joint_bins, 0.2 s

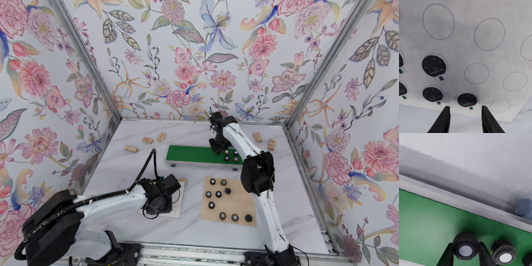R joints 23 144 136 -74 1 4, 476 -100 67, 13 5 -99, 35 -94 0, 28. L joints -46 86 43 -44 -4 -56, 174 146 30, 10 1 -100, 18 -98 1, 37. Camera -44 -36 809, 65 4 -76, 6 -100 -1

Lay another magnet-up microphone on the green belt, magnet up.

128 127 126 129 128 128 61 128 128 128 128 128 128 101
